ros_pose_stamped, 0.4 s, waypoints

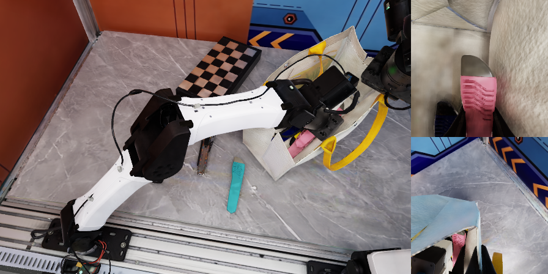R 332 -299 281, 53 -31 -79, -56 -83 -5, 4. L 346 -225 131, 49 -52 -70, -71 -71 2, 30. Camera -120 3 687, 55 9 -83, 16 -99 0
right_pose: {position: {x: 0.3317, y: -0.2988, z: 0.2809}, orientation: {x: 0.902, y: -0.283, z: 0.318, w: 0.071}}
right_gripper: {position: 0.0038}
left_pose: {position: {x: 0.3464, y: -0.2252, z: 0.1314}, orientation: {x: 0.853, y: -0.349, z: 0.353, w: 0.159}}
left_gripper: {position: 0.0302}

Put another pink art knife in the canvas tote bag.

right_pose: {position: {x: 0.3316, y: -0.2988, z: 0.2809}, orientation: {x: 0.902, y: -0.283, z: 0.318, w: 0.071}}
right_gripper: {position: 0.0000}
left_pose: {position: {x: 0.3474, y: -0.2338, z: 0.1440}, orientation: {x: 0.844, y: -0.349, z: 0.371, w: 0.170}}
left_gripper: {position: 0.0000}
